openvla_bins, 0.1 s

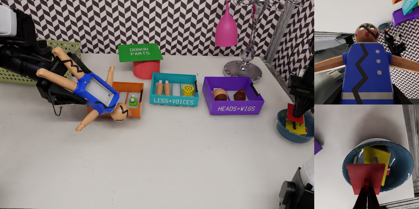R 384 21 610, -9 84 54, 92 28 -28, 4. L -161 -36 517, 92 38 6, 30 -82 48, 60. Camera 480, 3 -76 -65

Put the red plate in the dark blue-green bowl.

128 129 128 128 128 128 0 128 128 128 128 128 128 51
